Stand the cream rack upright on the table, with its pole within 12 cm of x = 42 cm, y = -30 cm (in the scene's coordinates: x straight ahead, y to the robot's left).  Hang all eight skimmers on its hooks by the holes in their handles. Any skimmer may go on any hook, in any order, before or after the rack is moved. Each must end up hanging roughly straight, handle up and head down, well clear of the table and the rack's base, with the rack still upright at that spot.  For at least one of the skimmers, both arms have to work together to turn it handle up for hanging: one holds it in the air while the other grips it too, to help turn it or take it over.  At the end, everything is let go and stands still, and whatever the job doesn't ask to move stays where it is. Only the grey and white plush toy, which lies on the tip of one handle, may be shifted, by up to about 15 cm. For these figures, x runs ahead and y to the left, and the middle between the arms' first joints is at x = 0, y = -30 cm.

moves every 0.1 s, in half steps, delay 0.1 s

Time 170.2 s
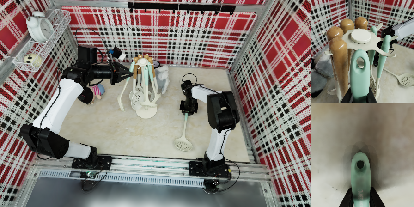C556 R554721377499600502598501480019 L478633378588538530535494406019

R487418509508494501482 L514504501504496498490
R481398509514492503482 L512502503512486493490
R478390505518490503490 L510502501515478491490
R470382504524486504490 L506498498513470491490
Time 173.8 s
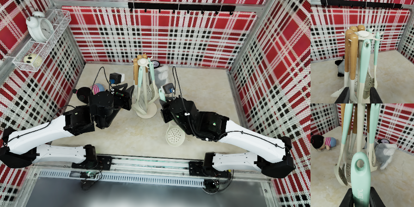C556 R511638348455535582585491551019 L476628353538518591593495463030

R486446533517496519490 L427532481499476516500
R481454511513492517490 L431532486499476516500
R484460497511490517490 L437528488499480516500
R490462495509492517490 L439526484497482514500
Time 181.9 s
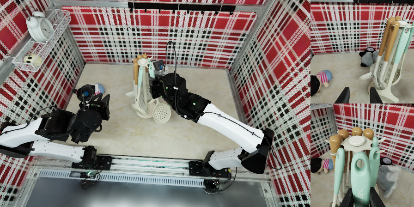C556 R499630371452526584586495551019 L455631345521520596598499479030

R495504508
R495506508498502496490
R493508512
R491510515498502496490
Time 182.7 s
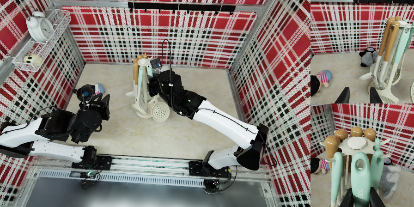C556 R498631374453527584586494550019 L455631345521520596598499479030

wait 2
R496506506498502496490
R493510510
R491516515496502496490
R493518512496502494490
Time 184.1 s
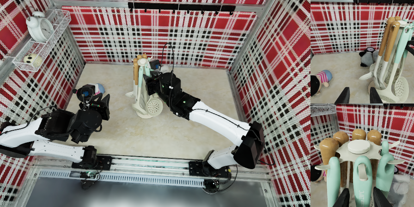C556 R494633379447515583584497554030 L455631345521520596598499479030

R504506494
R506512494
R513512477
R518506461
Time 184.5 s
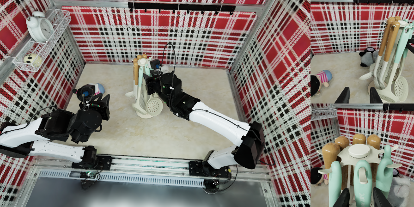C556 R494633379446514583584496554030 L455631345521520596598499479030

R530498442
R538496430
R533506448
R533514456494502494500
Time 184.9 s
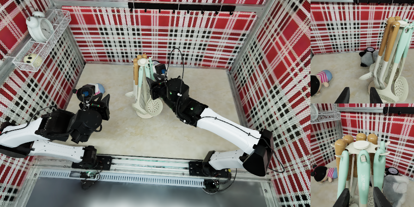C556 R500629369444510582582497557030 L455631345521520596598499479030

R530524464494504492500
R526534460491504489500
R524528462491504491500
R520524475494504492500
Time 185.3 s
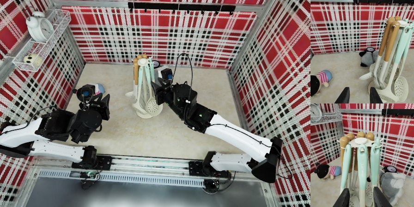C556 R504628362444510582582497557030 L455631345521520596598499479030

R519526481494506492500
R515528485494506492500
R511526483494504492500
R513524485494504492500
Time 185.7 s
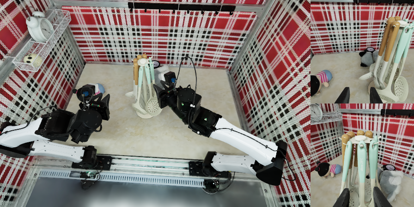C556 R506629359444510582582496557030 L455631345521520596598499479030

R513522485494504494500
R513522485494504494500
R509524489494504494500
R506524494494504494500
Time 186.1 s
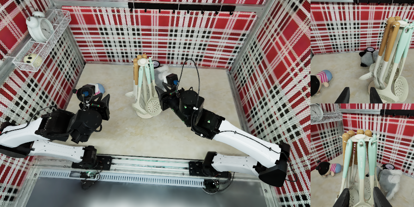C556 R508628357444510582583496556030 L455631345521520596598499479030

R504524498494504494500
R502524500494504494500
R502522500494504494500
R502522500494502494500
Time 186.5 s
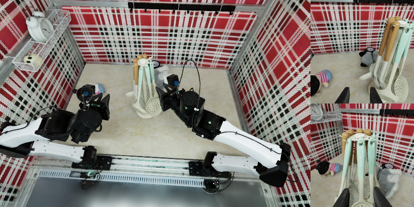C556 R508629357445511583583496556030 L455631345521520596598499479030

R500520500494502494500
R500514500496502496500
R500508500
hold
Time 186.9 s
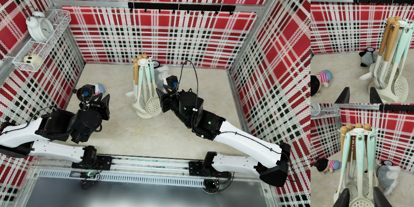C556 R509631357446514583583495555030 L455631345521520596598499479030

hold
hold
hold
hold
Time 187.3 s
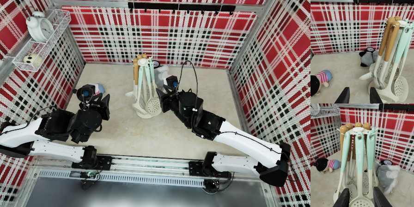C556 R509631357446514583583496555030 L455631345521520596598499479030

hold
hold
hold
hold
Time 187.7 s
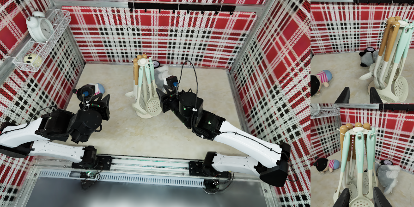C556 R509631357446514583583496555030 L455631345521520596598499479030

hold
hold
hold
hold
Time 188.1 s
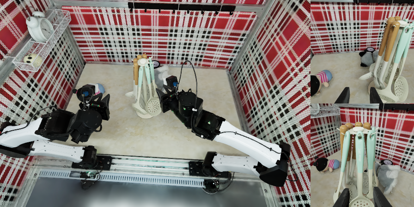C556 R508632357446514583583495555030 L455631345521520596598499479030

done
